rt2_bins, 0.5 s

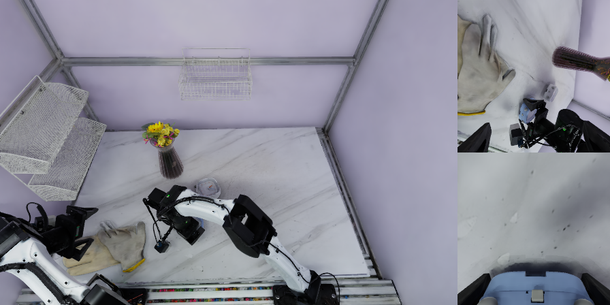R 213 95 19, -2 0 -100, 62 79 -1, 90. L 167 342 203, 64 -30 -71, 67 -23 71, 94. Camera -119 -52 889, 63 -2 -78, -2 -100 1

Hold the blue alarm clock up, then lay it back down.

0 128 128 152 130 129 127 122 128 128 128 128 128 128 0
